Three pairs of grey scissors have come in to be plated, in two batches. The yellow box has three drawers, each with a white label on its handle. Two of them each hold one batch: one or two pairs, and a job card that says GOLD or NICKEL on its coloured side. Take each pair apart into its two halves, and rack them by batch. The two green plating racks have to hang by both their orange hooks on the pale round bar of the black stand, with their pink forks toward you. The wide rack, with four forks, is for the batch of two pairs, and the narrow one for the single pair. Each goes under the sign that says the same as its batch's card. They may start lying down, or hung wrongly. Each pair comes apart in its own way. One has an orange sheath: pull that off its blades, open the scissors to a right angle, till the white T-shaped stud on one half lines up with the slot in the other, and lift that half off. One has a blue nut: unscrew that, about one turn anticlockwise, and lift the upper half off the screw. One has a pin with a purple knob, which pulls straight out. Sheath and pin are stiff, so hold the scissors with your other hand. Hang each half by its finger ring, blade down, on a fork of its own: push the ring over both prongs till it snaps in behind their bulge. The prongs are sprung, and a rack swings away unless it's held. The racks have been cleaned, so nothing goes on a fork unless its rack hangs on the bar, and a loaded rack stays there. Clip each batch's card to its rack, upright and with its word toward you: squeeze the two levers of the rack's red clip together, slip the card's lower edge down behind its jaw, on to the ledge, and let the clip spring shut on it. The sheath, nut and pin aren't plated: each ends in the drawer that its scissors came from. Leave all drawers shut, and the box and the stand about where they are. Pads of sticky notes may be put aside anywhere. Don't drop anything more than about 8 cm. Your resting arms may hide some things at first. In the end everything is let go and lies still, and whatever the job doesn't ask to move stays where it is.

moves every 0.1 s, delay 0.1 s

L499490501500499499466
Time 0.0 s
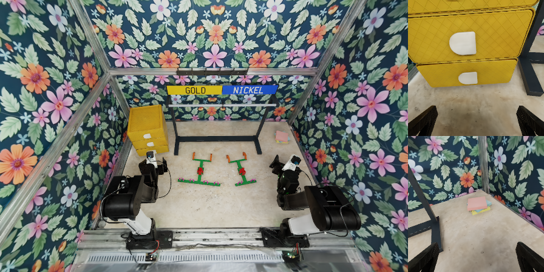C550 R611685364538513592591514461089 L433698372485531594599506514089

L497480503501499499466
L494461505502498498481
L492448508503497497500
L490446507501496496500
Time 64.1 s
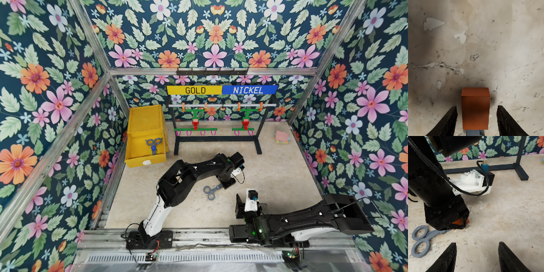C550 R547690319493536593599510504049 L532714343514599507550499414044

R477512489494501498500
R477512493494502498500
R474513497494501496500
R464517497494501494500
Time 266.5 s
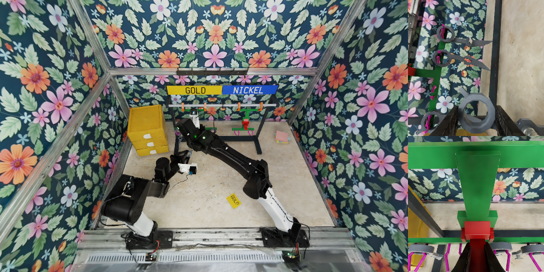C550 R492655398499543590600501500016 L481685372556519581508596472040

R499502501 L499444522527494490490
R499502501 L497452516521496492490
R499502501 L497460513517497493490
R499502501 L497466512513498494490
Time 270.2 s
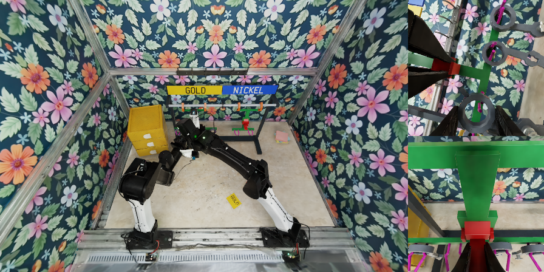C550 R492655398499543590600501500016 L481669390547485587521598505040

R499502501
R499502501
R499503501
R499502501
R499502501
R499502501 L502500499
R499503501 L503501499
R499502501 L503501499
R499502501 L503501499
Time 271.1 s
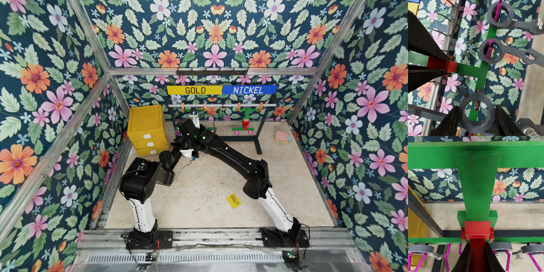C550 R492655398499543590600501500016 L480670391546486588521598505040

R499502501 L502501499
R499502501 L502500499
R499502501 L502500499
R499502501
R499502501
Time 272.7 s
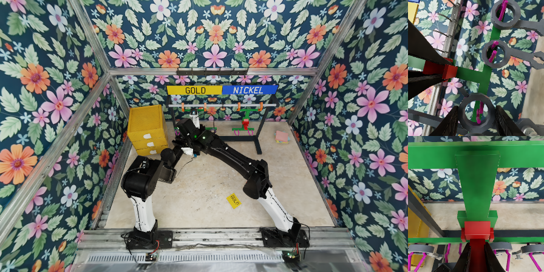C550 R492655398499543590600501500016 L482669394546484588521598507040

R499502501 L499504502
R499503501 L499504502
R499503501 L499504502
R499502501 L499504502
R499503501 L499503501
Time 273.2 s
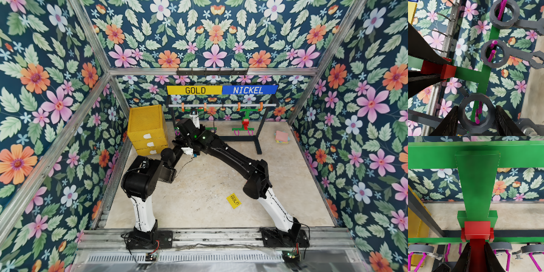C550 R492655398499543590600501500016 L482669394546485588521598506040

R499502501 L499502501
R499502501
R499502501
R499502501
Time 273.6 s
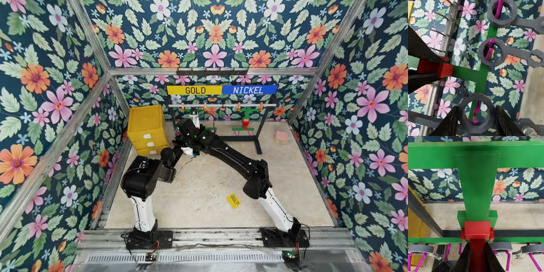C550 R492655398499543590600501500016 L482670394546486588520598505040

R499502501
R499503501 L499500505
R499503501 L499501510
R499502501 L498501514
R499502501 L499502513
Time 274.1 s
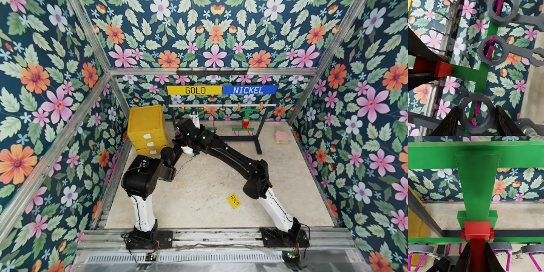C550 R492655399499543590600501500016 L482670396546486587520598505040

R499503501 L499502511500499500490
R498503501 L498502511
R498503501 L498503510
R498502501 L499503510499498500490
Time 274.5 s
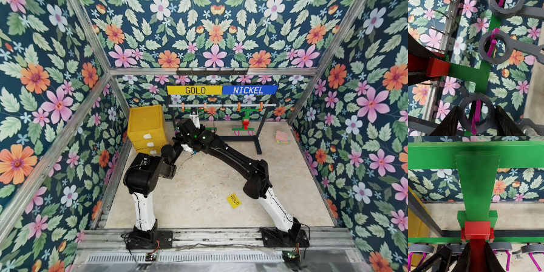C550 R492655399500543590600501500016 L481670400546485587521598506040

R498502501 L499503508
R498502501 L499502505
R498502501 L498502505
R498502500 L498502504
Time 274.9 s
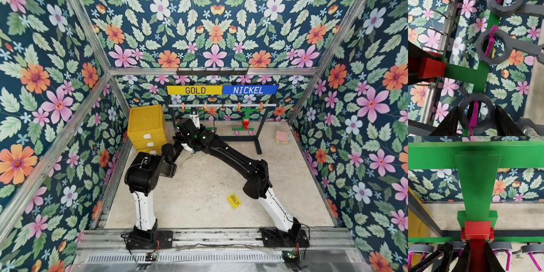C550 R492655399500543590600501500016 L482670401547485587520598506040

R498502500 L498502504
R498502500 L498502504
R498502500 L498502504
R498502500 L498502503
R498502500 L498502503
R498502499 L498502502
R498502499 L498502502
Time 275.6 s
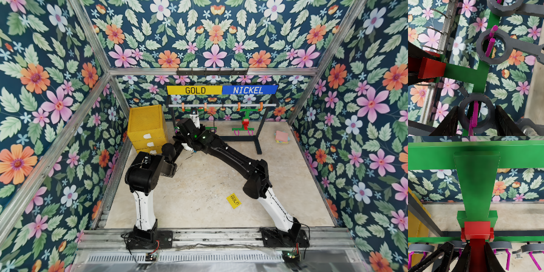C550 R492655399500543590600501500015 L482670402547485587520598506040

R499502499 L498502501
R499502499 L498502501
R499501499 L498502501
R499501499 L498502501
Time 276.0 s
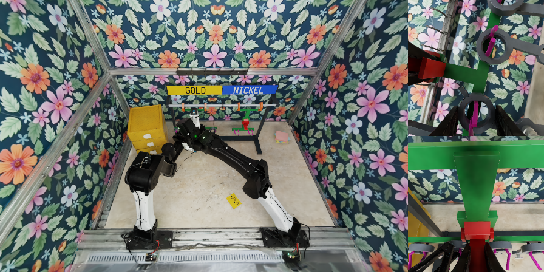C550 R492655399500542591600501500015 L482670402546485587521598506040

L498502501
R500501498 L499501500
R500501498 L499501500
hold
R500501499500500499525 L499501500500500500514
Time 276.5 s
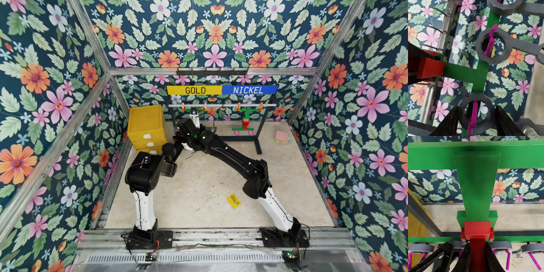C550 R492655399500542591600501499015 L482671402546485588521598506040

R500501498500500499525 L499501500500500500514
R500499499500500500518 L500500499500500500511
R501482503504501505500 L503497497
R503470507507502508500 L504495497502503500500
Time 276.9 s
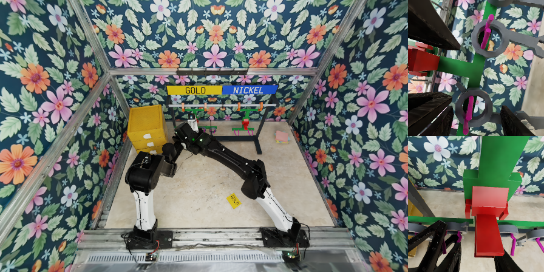C550 R491664397501549587600493502039 L480672403543487590520598504052

R503469507507502508500 L504495496502503500500
R503471507507502507500 L504495496502503500500
R503473504506502506500 L504495497502503500500
R504470490505501505500 L503496483502503500500
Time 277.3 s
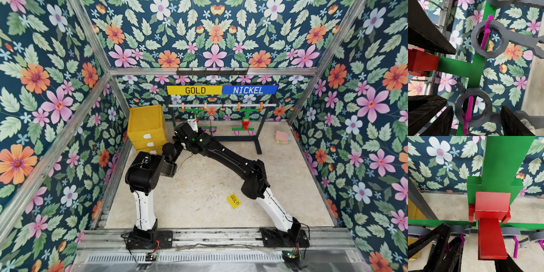C550 R490663397500547588600496502039 L480672403543487589520598504052

R505467477504501504500 L502497470
R507471464502501502500 L498499457500501498500
R505480457 L497495453498501495500
R502495458 L496492458499501493500
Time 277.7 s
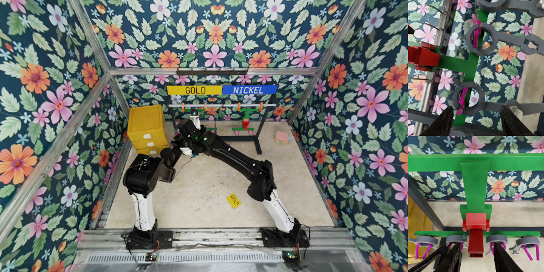C550 R492651392498543590600502502039 L479675394544489589520598502053

R509512460496499496523 L494489468498502490500
R517523463494498495523 L489490478496502487500
R523527463493497495513 L486493483493502486500
R515517473496497498500 L489494487494502488500
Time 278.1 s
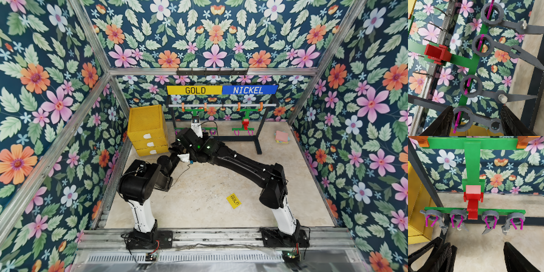C550 R496652379497546589600499504062 L477674385545490589528596497053

R511516472496496500500 L489495488493502488500
R511521470495494500500 L490499487492503487500
R516530463493493498500 L487501485490503486500
R510524472494494499500 L491501488492503489500
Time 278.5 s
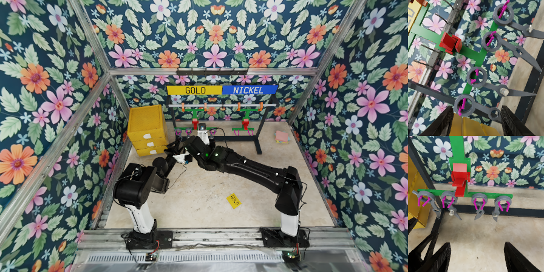C550 R502655370495549587600497507062 L473673382544490589539592491053

R509522472494494499500 L492500488491503489500
R511526471493493499500 L491500488490504488500
R518534465491492497500 L488502486488504486500
R512528472493493498500 L491503489490503489500
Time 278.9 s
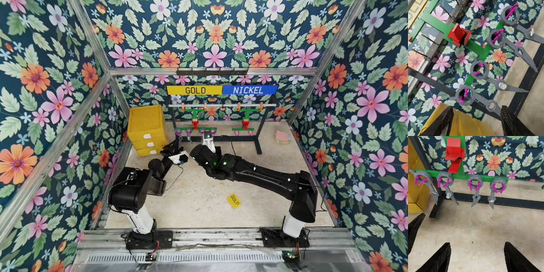C550 R508660362491552585599497513062 L469672379544491589549586484053

R511526474493493499500 L494504489489504489500
R513530472493493498500 L494505489488504488500
R519537467491492496500 L490503487488504487500
R513530473492493497500 L493504489490503489500
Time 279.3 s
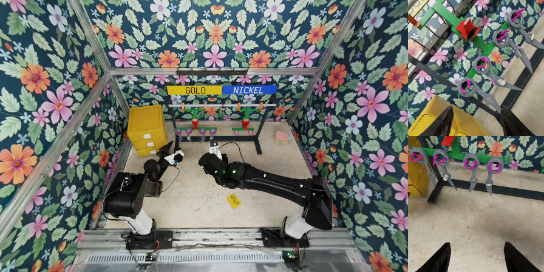C550 R514665354486557581598497519062 L465671377545493589558578477053

R513529474492493497500 L494504490489503489500
R515532473492492497500 L494505489488504488500
R521540467491491496500 L491503488487504486500
R515533474492492496500 L494504490489503489500
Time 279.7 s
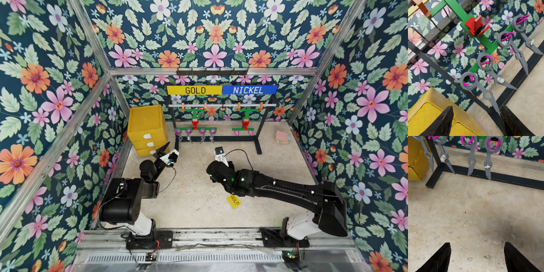C550 R520671347482561577597497524062 L462670375546495589566569470053

R514531474492492496500 L496505490488504489500
R515533473492492496500 L496505490487504488500
R522540467491490494500 L492503489487504486500
R516533474492492494500 L495504491489503489500
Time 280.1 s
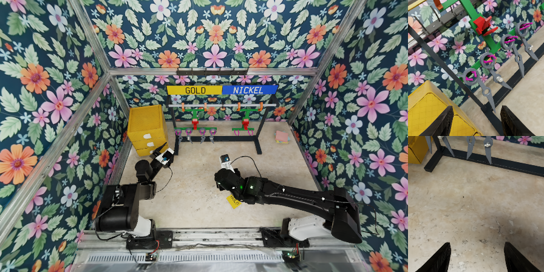C550 R526678340478565573596499530062 L459669373547497588572559463053

R516532474492491495500 L497505491488504489500
R517535472492491494500 L497505491487504488500
R525542466491490493500 L494501491487504486500
R518534473492491494500 L497501493490504489500
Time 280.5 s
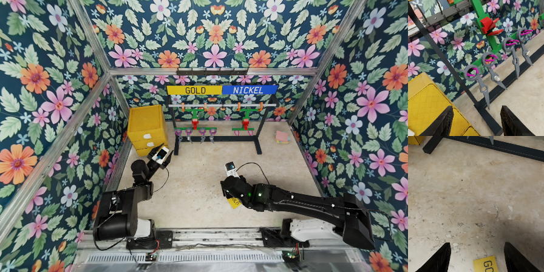C550 R532684333475569568594500535062 L456668371549499587578547457053

R518532473492491494500 L498500494489504488500
R519534471492491494500 L498498494489504488500
R525540465491490492500 L495494494489504486500
R521534472492491493500 L497493496492503490500
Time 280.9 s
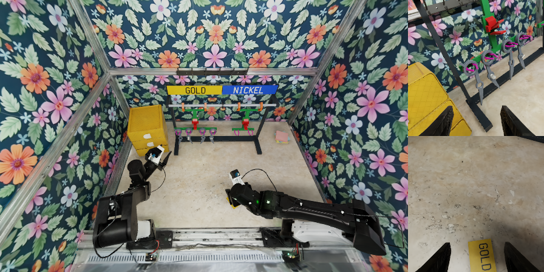C550 R537691326471572563591501541062 L454669369550502586581533452053

R521533472492492492500 L497493496489504487500
R523534470491492492500 L496491496487505484500
R521532474492493491500 L494487496485505480500
R517526482493495491500 L495486496483505478500
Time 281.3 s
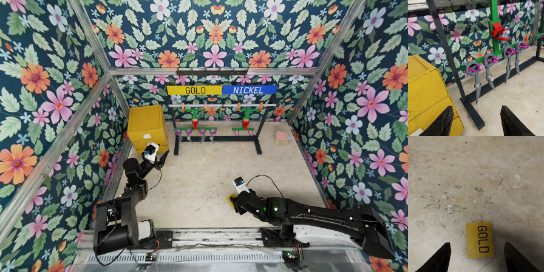C550 R542696319467575558588502547062 L452666369552503585584517448053

R511520489495497492500 L498488496482506477500
R509519490495497492500 L500488496481506477500
R510518491496498492500 L501488498481506477500
R510518491496498492500 L502487498481506477500
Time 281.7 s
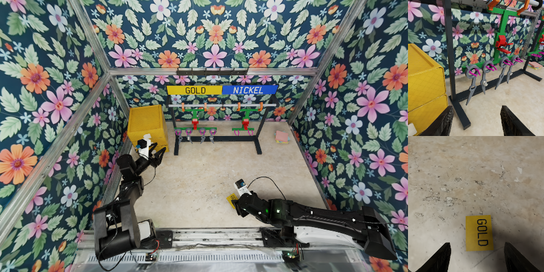C550 R543697317467576556587502549062 L449662369556504583583490444053

R509516493496498493500 L503486500481506477500
R506511495497499495500 L505486500481506476500
R503505498 L507486502481505476500
R501502499 L508487503481505476500
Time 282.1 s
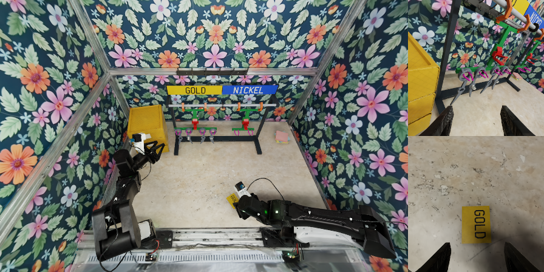C550 R545701315470580553586499550062 L450657370561505579575463445053

L510489506481505477500
L512490507481505477500
L515492509481505477500
L518492509481506477500
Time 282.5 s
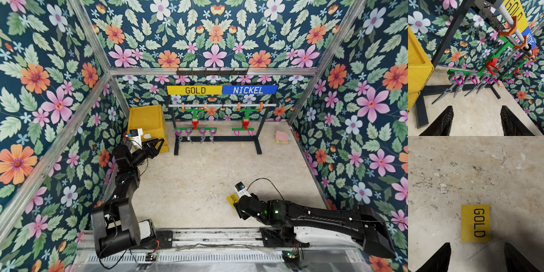C550 R545702315471580552586499550062 L451653372564504577562439451053

L521493511481505477500
L522492512482505477500
L526493513483504477500
L526493516484503478500
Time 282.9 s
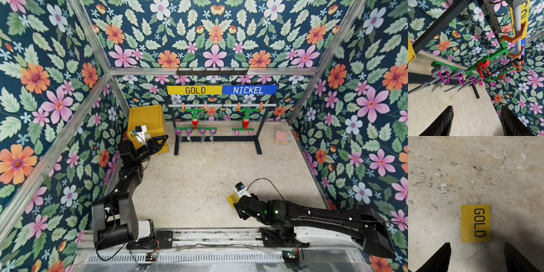C550 R545702315471580552586499551062 L457652375569503572543418462053

L529495518485502478500
L531496519486501478500
L531499518487500480500
L527499517490499483500
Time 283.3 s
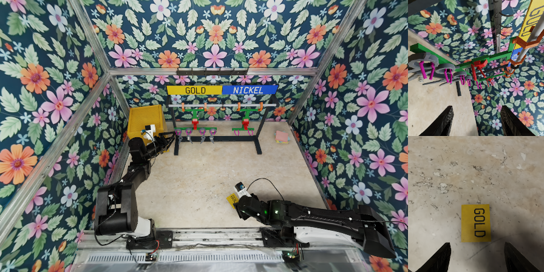C550 R545702315471580552586498551062 L467654380573501568522405477053

L522497515493499486500
L516495513496498489500
L513494510498498491500
L512494508499498493500
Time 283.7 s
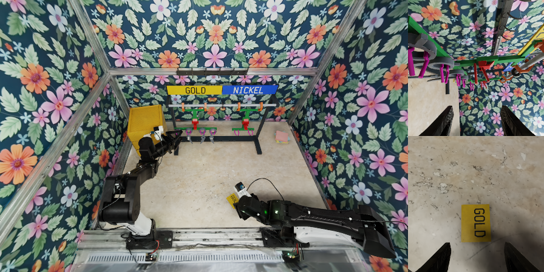C550 R545702315471580552586498551062 L474657383574499567510401488053

L511495507500499494500
L510496507500499495500
L509497507500499496500
L509496506500499497500
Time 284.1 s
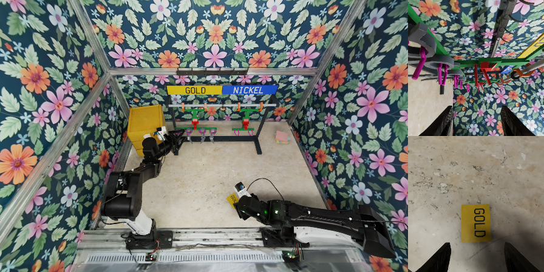C550 R545702315471580552586498551062 L478658385574497568503400492053

L510496506501499497500
L508496505
L505497504
L503495503
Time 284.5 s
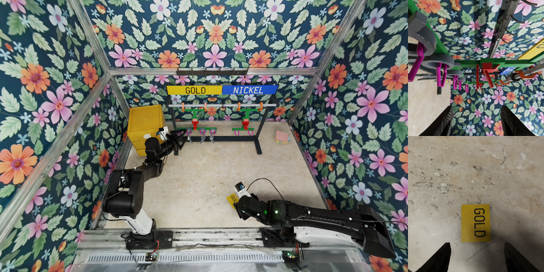C550 R545702315471580552586498551062 L480658386574496568500400494053

L502494502
L503495502
L503495502
L502496502
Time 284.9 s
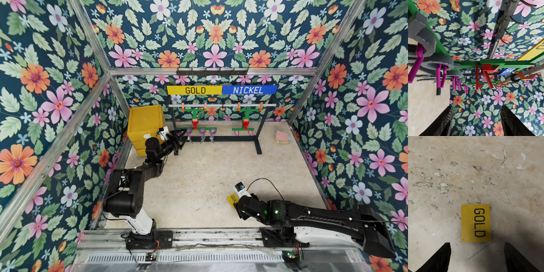C550 R545702315471580552586499551062 L480658386573495568500400494053

L501497502
hold
hold
hold
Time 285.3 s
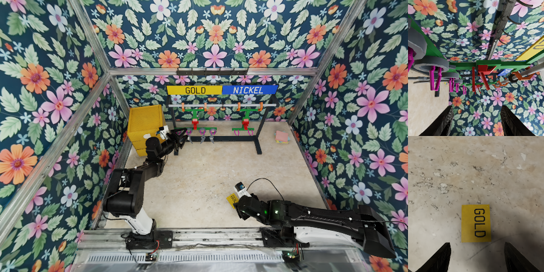C550 R545702315471580552586499551062 L480657387573494568499400492053

hold
R499512502 L509500506498502500500
R499523502500499501500 L517499512497504501500
R499523502 L517499512496504501500
R496518503501498502500 L515503511495503501500
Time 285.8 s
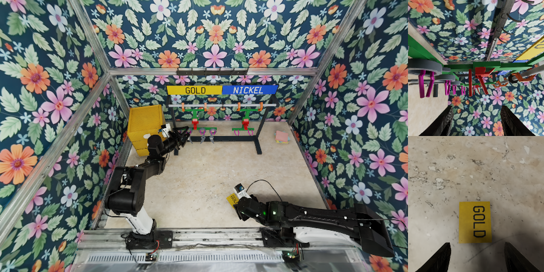C550 R546707315472581552586497551062 L484655389575494566499400491053

R490511505501497504500 L511507510495502501500
R491512504501497503500 L511509510495501501500
R492510503501497503500 L509508508495501501500
R492506501500497503500 L507507506496500500500
